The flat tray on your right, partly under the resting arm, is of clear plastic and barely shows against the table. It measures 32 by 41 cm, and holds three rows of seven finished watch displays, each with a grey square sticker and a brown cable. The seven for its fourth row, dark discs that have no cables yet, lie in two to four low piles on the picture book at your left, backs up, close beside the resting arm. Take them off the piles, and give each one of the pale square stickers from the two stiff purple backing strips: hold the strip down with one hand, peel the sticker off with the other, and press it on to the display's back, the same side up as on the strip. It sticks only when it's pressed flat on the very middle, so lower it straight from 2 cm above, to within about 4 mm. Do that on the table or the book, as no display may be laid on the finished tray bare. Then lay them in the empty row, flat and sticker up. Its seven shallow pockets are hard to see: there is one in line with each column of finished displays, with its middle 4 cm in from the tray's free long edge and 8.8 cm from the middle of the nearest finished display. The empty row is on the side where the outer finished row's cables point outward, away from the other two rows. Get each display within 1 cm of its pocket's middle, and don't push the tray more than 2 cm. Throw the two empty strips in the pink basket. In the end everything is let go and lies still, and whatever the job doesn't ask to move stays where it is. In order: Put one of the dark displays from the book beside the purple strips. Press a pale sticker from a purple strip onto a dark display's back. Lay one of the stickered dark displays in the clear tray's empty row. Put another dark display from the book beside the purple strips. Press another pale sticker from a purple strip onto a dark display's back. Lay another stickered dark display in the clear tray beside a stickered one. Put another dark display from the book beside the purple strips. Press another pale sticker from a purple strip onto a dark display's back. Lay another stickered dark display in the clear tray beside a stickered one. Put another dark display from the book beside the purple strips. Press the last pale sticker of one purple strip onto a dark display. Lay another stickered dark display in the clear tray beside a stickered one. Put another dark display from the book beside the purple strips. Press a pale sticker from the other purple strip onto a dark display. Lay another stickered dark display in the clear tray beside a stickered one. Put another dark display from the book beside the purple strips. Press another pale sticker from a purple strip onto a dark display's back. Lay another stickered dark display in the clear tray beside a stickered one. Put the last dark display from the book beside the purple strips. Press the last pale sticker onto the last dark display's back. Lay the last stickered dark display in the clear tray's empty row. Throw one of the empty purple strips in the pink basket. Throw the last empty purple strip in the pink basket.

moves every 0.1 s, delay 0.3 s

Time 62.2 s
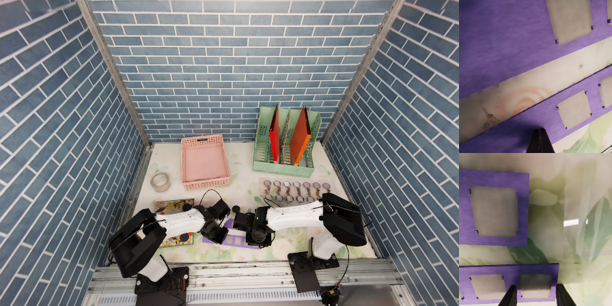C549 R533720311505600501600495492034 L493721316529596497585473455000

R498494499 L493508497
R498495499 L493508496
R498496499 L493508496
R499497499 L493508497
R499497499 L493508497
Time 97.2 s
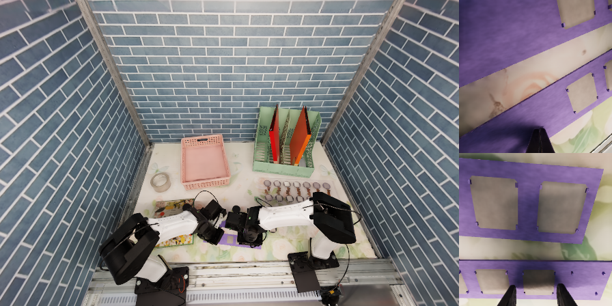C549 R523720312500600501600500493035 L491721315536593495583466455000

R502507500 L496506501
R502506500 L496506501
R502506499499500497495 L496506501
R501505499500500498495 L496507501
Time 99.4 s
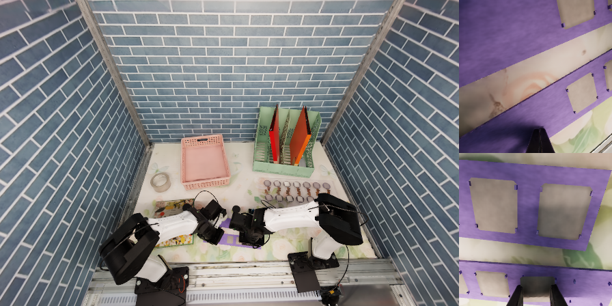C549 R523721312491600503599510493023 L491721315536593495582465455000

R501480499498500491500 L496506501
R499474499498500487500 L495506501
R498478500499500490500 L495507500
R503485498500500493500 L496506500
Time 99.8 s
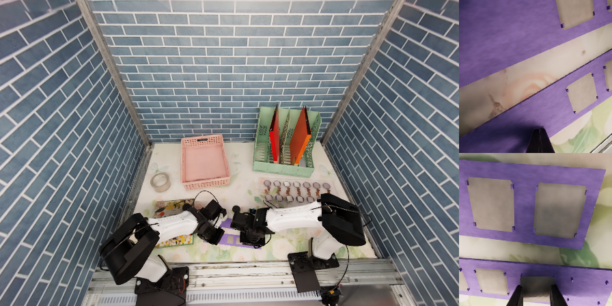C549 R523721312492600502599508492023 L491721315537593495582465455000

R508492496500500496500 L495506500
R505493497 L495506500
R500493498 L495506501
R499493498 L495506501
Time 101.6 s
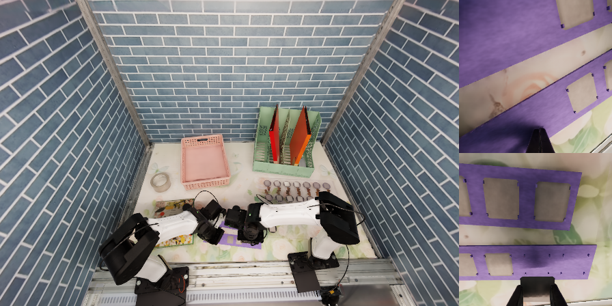C549 R523715312502600501600498492023 L490721315536593495583466455000

R490497532500499499500 L478467516504504506540
R492501538499498497500 L466478519504506508540
R494503537498496496500 L458488518503508511534
R499505524498495496500 L469491512502508508511
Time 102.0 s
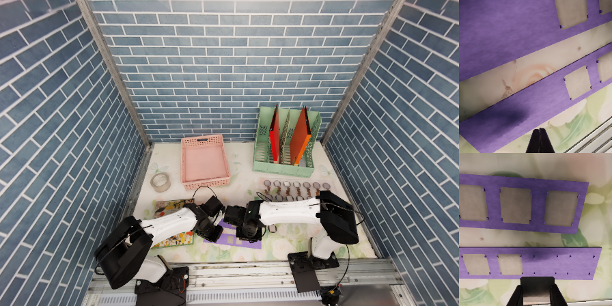C549 R520712316499600502600501491023 L488714317532595496584470456007

R499504524498495496500 L472491513503509508505
R499504526498495496500 L469491517503510508500
R495503535498496497500 L462491522503509509500
R498505526498497497500 L472491518503508507500
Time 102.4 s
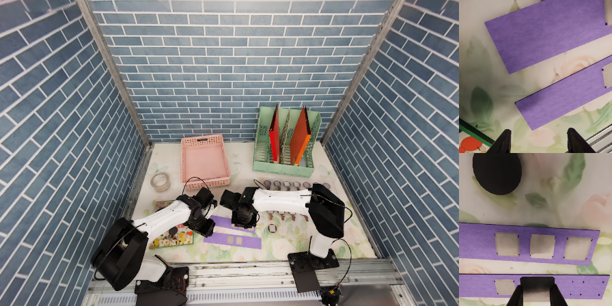C549 R516711327499600502600502491023 L477712321522597496586478454049

R499506523498496496500 L474492516503509507500
R499508521497496496500 L474493514503510507500
R498508523497496496500 L472493516503509507500
R500508523498497497500 L474492517503507507500
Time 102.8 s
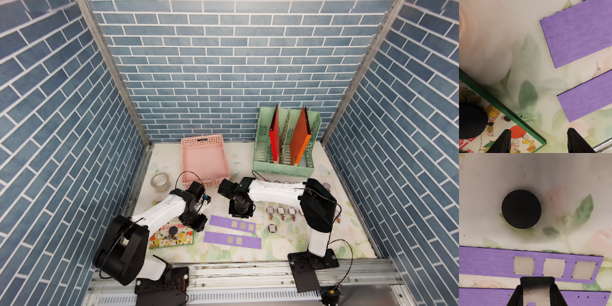C549 R513709337499600503600502492023 L467711327515599497585486450049

R501508517497497497500 L481492514503507505500
R502510512497497497500 L485494512503506504500
R502511510497498497500 L488495510503506504500
R503513508497498497500 L490496510502505503500
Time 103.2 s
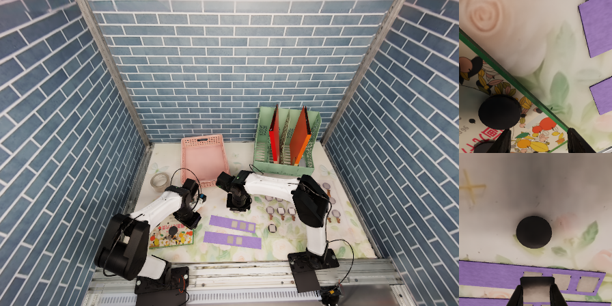C549 R511709344499600503600501494023 L459712330508600497583492445049

R502512508497499497500 L491497510502504503500
R502512508498499497500 L491497511503503502500
R502512508498499497500 L492496512503503502500
R502512508498499497500 L493496512503503501500
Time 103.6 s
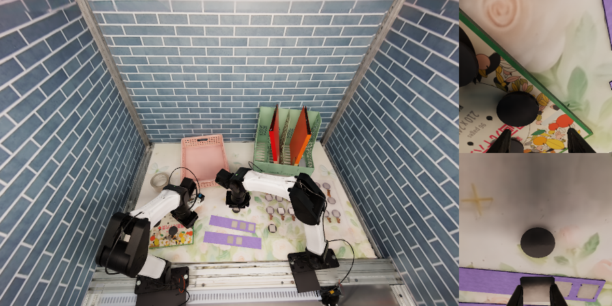C549 R510709347500600503600501496023 L455712331504600497581495442049

R503512506498499498500 L495496510503503501500
R504511505498499498500 L498494510503502500500
R505510503498499498500 L500493509503502500500
R504510502498499498500 L500493508503501500500
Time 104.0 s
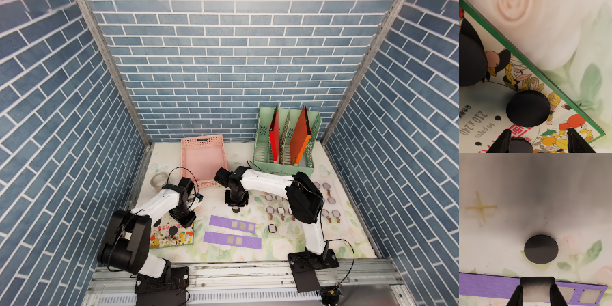C549 R509710349500600503600500496023 L452713332502600497581497441049

R504511502498500498500 L500493508503501500500
R504511502498500498500 L501493508503501500500
R503510501498500498500 L501494507
R502507500 L501495505
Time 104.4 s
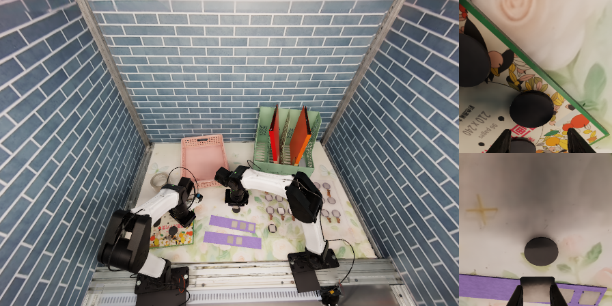C549 R510710350500600503600500497023 L452713333501600497580498440049

R500503500 L500498501
hold
hold
hold
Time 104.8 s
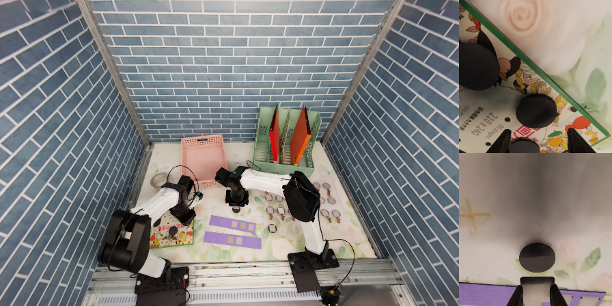C549 R511712350502600501600498497023 L452712335501600500580499439049

R500506500 L499506500
R499510501 L498512500
R500511501 L498515500
R501514500 L498516498
R501513499 L499515497
R501513499 L499513497
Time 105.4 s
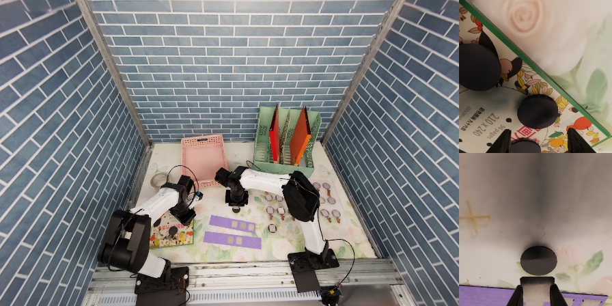C549 R510714351502600501600498497023 L452713335501600500580499439049

R501511499 L499511497
R501510499 L499511496
R501511499 L498512495
R501512498 L498512494
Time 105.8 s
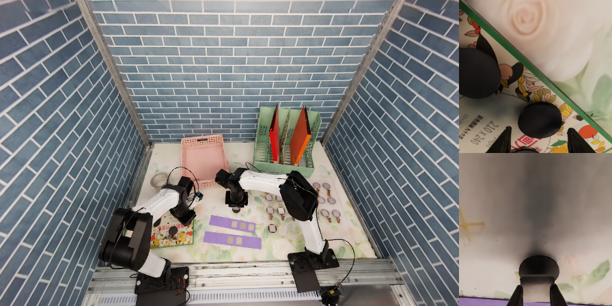C549 R510717351502600501600498497023 L452715336501600501579500439049

R501510498 L498511494
R501506498 L499509494
R501503498 L499509495
R501503498 L499509494
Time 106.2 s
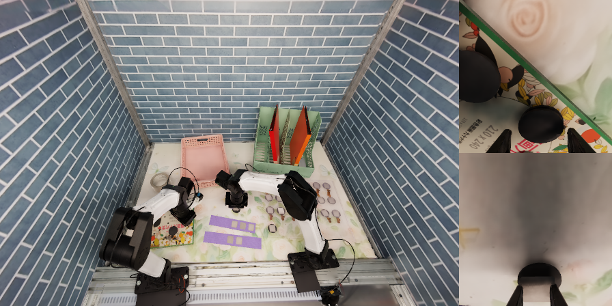C549 R510719351502600501600498497023 L452716336501600501579500439049

R502503498 L499509494
R502503498 L499507495
R502502497 L499503497
R501501498
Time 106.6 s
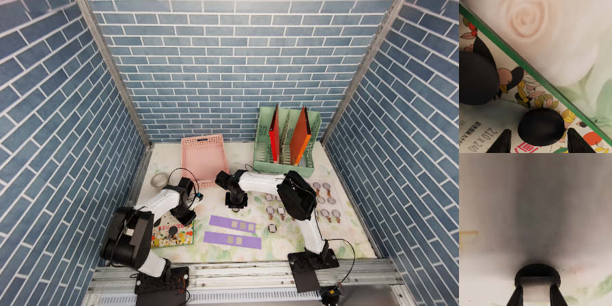C549 R510720351502600501600498497023 L452717335501600501579499439049

hold
hold
hold
R500501499
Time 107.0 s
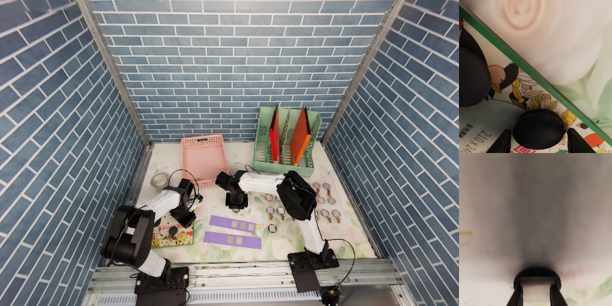C549 R511721351502600501600498497023 L451718334501600499579499439049

R501504499499500499500
R502506498
R502507498498500498500
R501506499 L501499501500500499495
R501506499 L500499501500500499495
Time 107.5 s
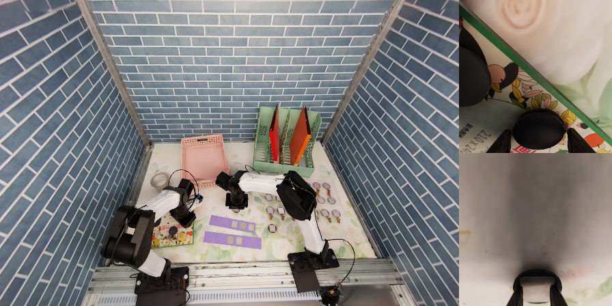C549 R511721351502600501600498497023 L451718334501600499580499439049

R501506499 L500500501500500500492
R501506499 L501500501501500500492
R501505499 L501500501501500500492
R501506499 L501499501500500500492
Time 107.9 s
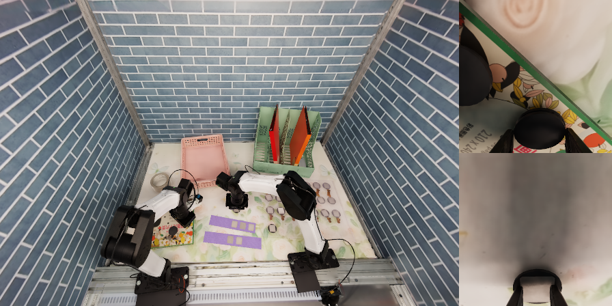C549 R511721351502600500600498497023 L451718334501600499580499440043

R501505499 L501500500500500500495
R501505499 L501500500500500500495
R501505499 L501500501500500500506
R501505499 L500500500
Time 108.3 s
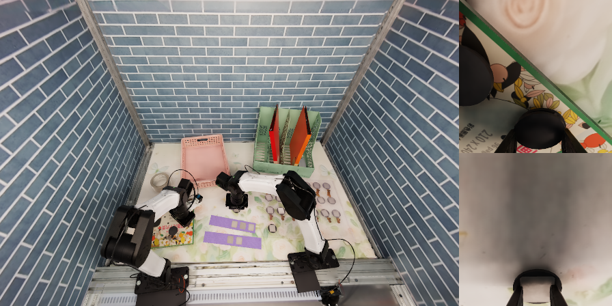C549 R511721351503600500600497497023 L451718334501600499580499440038

R501502499 L500496500
R500498499 L500493500
R500492500500500500500 L500483501
R500485500 L500473502
R499478500501500501500 L501467503
R498472501 L501467502
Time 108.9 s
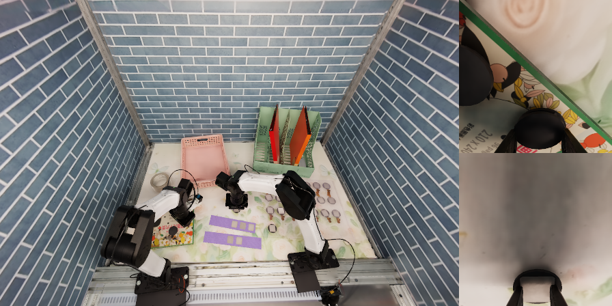C549 R511721351503600500600497497023 L451718334501600499580499440038

R497474502502500503500 L500478498
R497477502503500503500 L499487496
R498480502503500503500 L499493496
R497480502503500503500 L500494498
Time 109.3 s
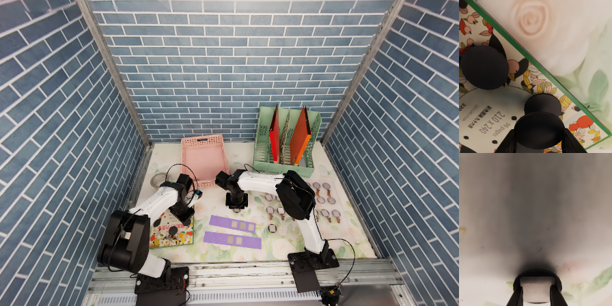C549 R511720350505600498600495497023 L451710336501600501580500440038

R497480502503500503500 L500494500
R497480503503500504500 L500494501
R496481503503500504500 L500494502
R496484503503500504500 L501495502
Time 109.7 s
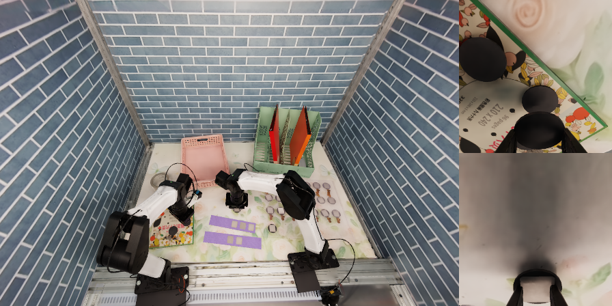C549 R512719350505600498600495497023 L451709335501600498580499440038

R497492502 L501498502
L500500500
R500503500
R500503500
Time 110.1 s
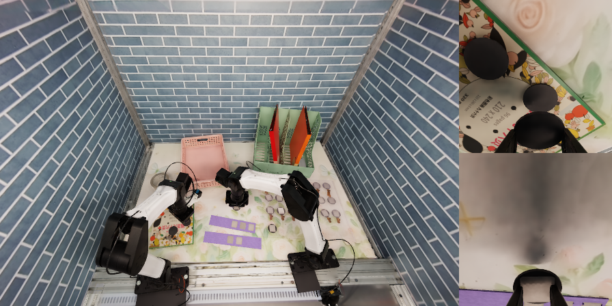C549 R511714351502600500600498497023 L451708335501600499580499440038

R500502500
R500503500
R500503500
R500502500
R500502500
R500502500
R500502500
R514502494 L513501503
R527501488 L525501507
R540499483 L536501511
R540492484501499501500 L540503513
R537490487503499503500 L539504513499496500500
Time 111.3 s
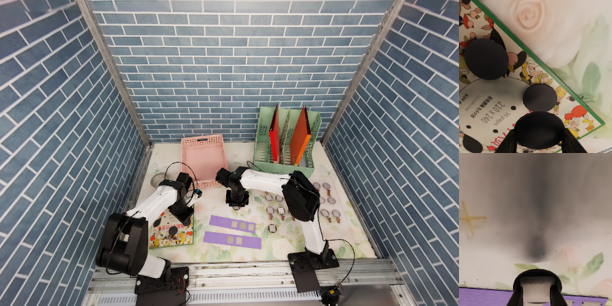C549 R512715350502600500600498497023 L453708335501600500579499439038

R526494490503498503500 L529504510500496500500
R529497489502498502500 L530504510500495500500
R531498488 L533504510499496500500
R539498485 L539504512499497500500
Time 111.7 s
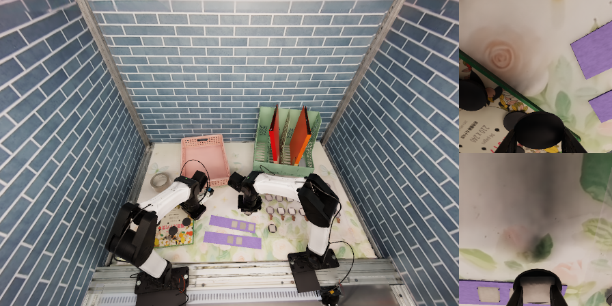C549 R526714344504600499600496497023 L465707339501600500577500437038

R530497489 L530505509499497500500
R530497489 L529505507498496501500
R532498487 L531505508498496501500
R540499482 L539506510498497501500
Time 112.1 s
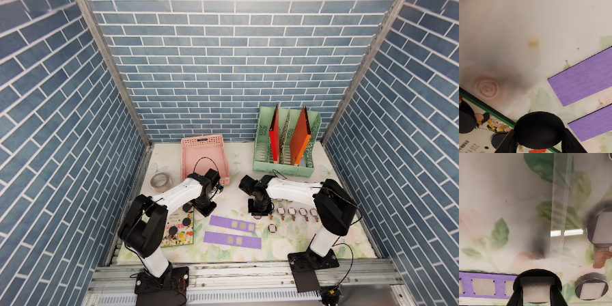C549 R537713339503600499600497497023 L476707342501600501578500437038

R531498486 L530506506498497501500
R532499485 L529507505498497501500
R536501483 L530507506497496501500
R544501478499498499500 L537507508497497501500
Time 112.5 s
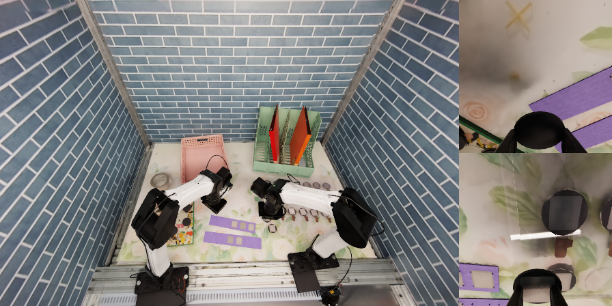C549 R547712335501600501600499497023 L487707346502600502578500437038

R535500481498497499500 L530508505497498501500
R526510484498496499500 L529511504497497502500
R519519487497496498500 L528514503497497502500
R517524488498498498500 L531516505497497502500
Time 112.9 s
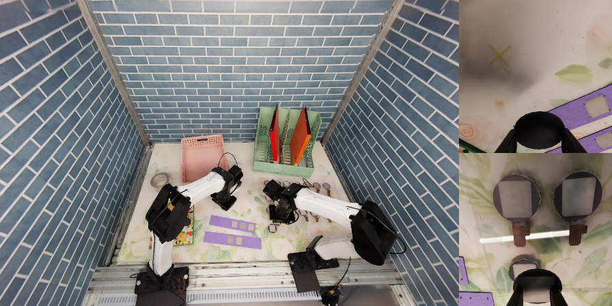C549 R558711331500600503600500496023 L498708350502600503578500438038

R511518494 L526516502497498502500
R504512499 L515519500497498502500
R501508502502499502500 L506521499497498502500
R500507502 L501524498497498502500
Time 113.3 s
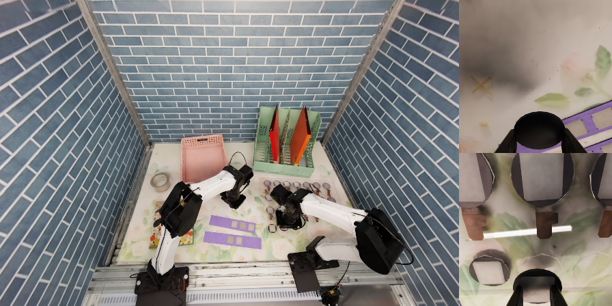C549 R565716327503600499600497498023 L508710352502600502579500438038

R501507500 L502524498498498501500
R501507498 L501524498498499501500
R501507498 L501525497497499502500
R501506498 L501523497497499502500
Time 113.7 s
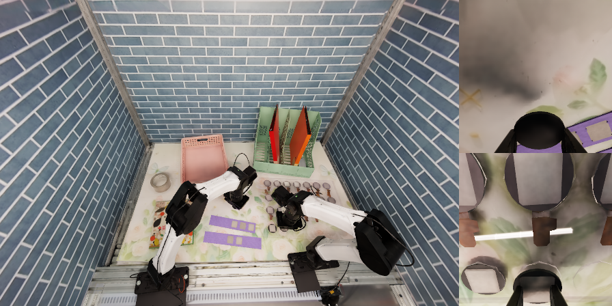C549 R565718327502600501600498498023 L510712352501600501579500439038

R502506498 L500524496497499502500
R502506497 L500523496497499502500
R502505496 L499521495497499502500
R502505496 L499519495497499502500
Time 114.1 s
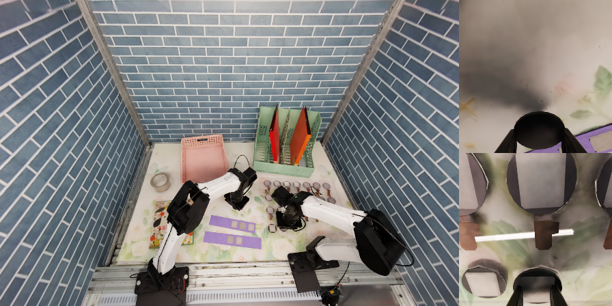C549 R565718328501600502600499499023 L511715353501600501579500439038

R502505496 L498517494497499502500
R502504497 L499516494497499502500
R501502499 L498516494497499502500
L499513495498499502500
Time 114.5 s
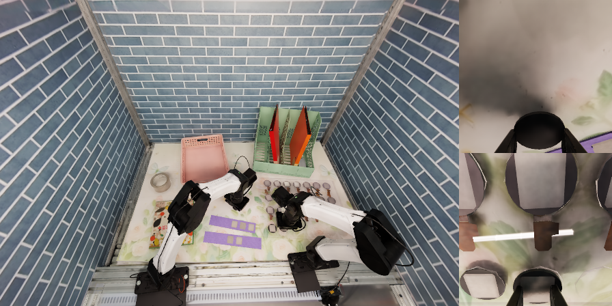C549 R565719327501600501600499499023 L511717353502600502579500439038

L499508496
L501502499
hold
hold
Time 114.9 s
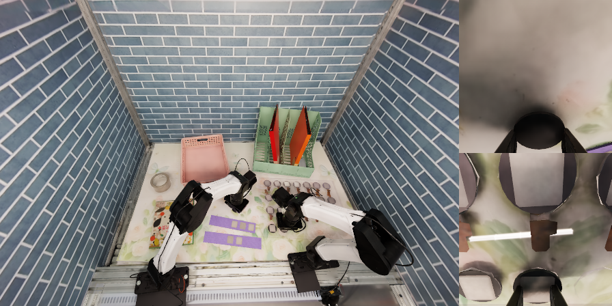C549 R566720327501600501600499499023 L510721352500600500580500440038

hold
hold
R500500500500500500514 L500499500500501500514
R500500500500500500513 L500499500500500500509
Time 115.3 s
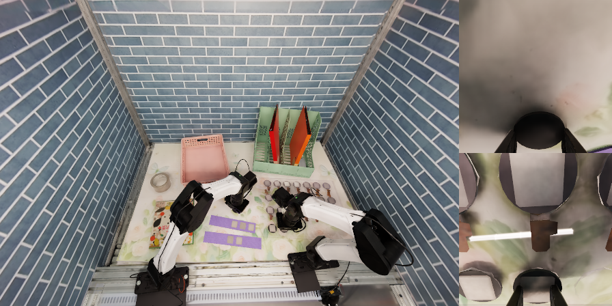C549 R566720327501600501600499499023 L510721352500600500580500440038

R500500499500500500508
hold
hold
hold
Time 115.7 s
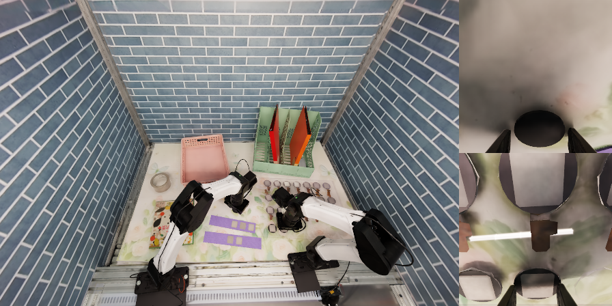C549 R566720327501600501600499499035 L510721352500600500580500440048

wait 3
R498487500 L500493501
R496475499 L500486501
R482474497 L499481500
R467478494501501501500 L498477498
R463487490 L496476496500500498500
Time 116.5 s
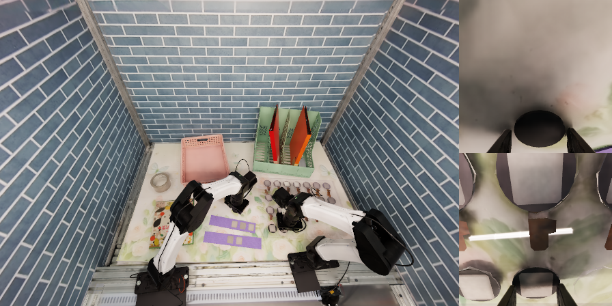C549 R566719327502600500600498499035 L510721352500600500580500440048

R462492489499506500500 L488477486500498495495
R459494491500508500500 L481478477501497492495
R456494492500508501500 L474483470500496491492
R455495494501508502500 L476487471501495490492
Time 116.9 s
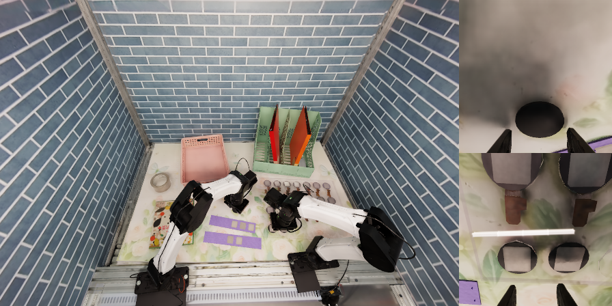C549 R556714324501600501600499503035 L510719351499600498580500440047

R455495495502508503500 L477491474501494488492
R454495495502507503500 L477493474501493488492
R464496497502507503500 L485493483502494489492
R464496498502506503500 L486493483502494489492
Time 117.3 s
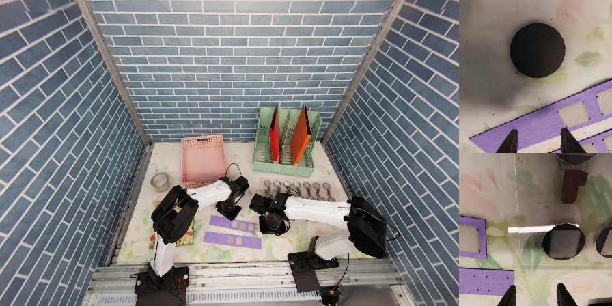C549 R544713320502600500600498501035 L501716339504600496581494442036

R462496496501506502500 L484494481502494488492
R455496494501505502500 L477495473501493488492
R464496496501504502500 L483494480501495490492
R467502495501504502500 L486497482501495490492
